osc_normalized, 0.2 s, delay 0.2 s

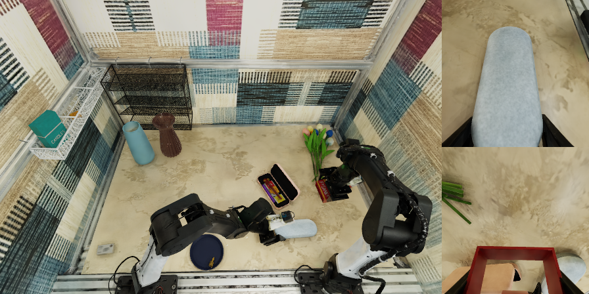R 302 -351 98, 7 13 -99, -98 -15 -9, 78. L 177 -168 23, 4 -79 -61, -100 -7 2, 66. Camera -108 54 875, 63 0 -77, -1 -100 -1

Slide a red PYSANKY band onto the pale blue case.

[-0.148, -0.043, -0.055, 0.076, 0.040, -0.030, -0.46, 0.000, -0.008, -0.018, -0.006, -0.001, 0.005, -0.20]
